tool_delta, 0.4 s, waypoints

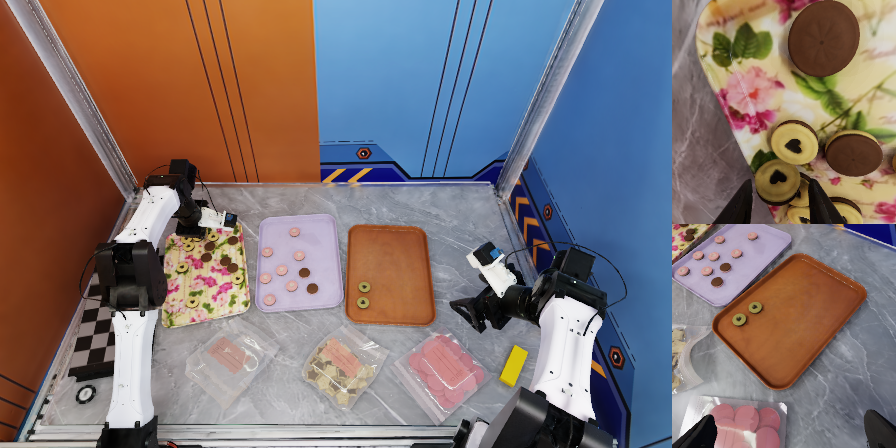R 268 689 401, -51 64 57, 75 1 66, 93. L -378 844 689, 1 96 27, -6 27 -96, 37. Camera 881, 0 77 64, 100 1 0

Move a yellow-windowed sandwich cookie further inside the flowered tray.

R500500500500500500501 L500500507500500501495
